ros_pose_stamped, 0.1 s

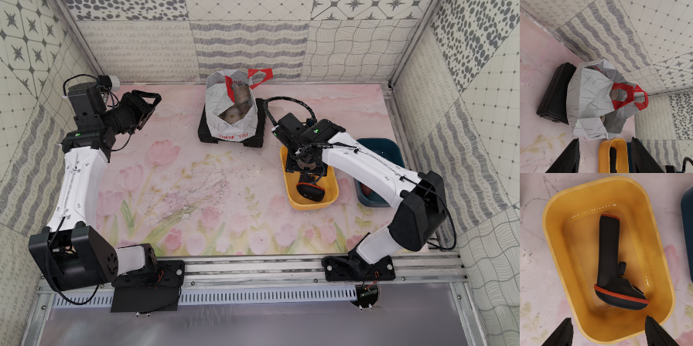R 257 -154 164, 34 -15 -93, -20 -98 8, 61. L 381 263 300, 79 -49 -38, 4 -57 82, 44. Camera -188 4 925, 49 -3 -87, -3 -100 1
right_pose: {position: {x: 0.2572, y: -0.1544, z: 0.1636}, orientation: {x: 0.978, y: -0.091, z: 0.181, w: 0.058}}
right_gripper: {position: 0.0611}
left_pose: {position: {x: 0.3807, y: 0.2627, z: 0.3002}, orientation: {x: 0.799, y: 0.220, z: 0.381, w: 0.409}}
left_gripper: {position: 0.0444}

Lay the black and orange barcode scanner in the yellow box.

right_pose: {position: {x: 0.2564, y: -0.1567, z: 0.1679}, orientation: {x: 0.976, y: -0.094, z: 0.186, w: 0.055}}
right_gripper: {position: 0.0622}
left_pose: {position: {x: 0.3808, y: 0.2627, z: 0.3002}, orientation: {x: 0.800, y: 0.219, z: 0.380, w: 0.410}}
left_gripper: {position: 0.0455}
